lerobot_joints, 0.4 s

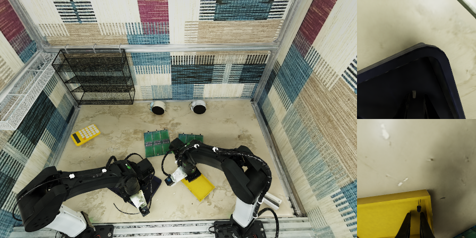R joints 42 101 61 -50 1 -79, 226 -111 23, 0 0 -100, 87 50 0, 12. L joints -52 88 47 -49 -1 96, 148 125 19, 0 1 -100, -55 84 1, 19. Camera -127 -61 884, 63 -1 -77, -3 -100 -1
{"right_j1.pos": 41.6, "right_j2.pos": 101.0, "right_j3.pos": 61.1, "right_j4.pos": -49.8, "right_j5.pos": 0.6, "right_j6.pos": -79.2, "right_grip.pos": 13, "left_j1.pos": -51.5, "left_j2.pos": 88.3, "left_j3.pos": 46.5, "left_j4.pos": -48.6, "left_j5.pos": -0.8, "left_j6.pos": 95.7, "left_grip.pos": 20}

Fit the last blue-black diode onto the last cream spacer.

{"right_j1.pos": 41.6, "right_j2.pos": 102.8, "right_j3.pos": 61.8, "right_j4.pos": -49.3, "right_j5.pos": 0.3, "right_j6.pos": -79.1, "right_grip.pos": 12, "left_j1.pos": -51.5, "left_j2.pos": 88.5, "left_j3.pos": 46.0, "left_j4.pos": -47.3, "left_j5.pos": -0.8, "left_j6.pos": 95.8, "left_grip.pos": 20}
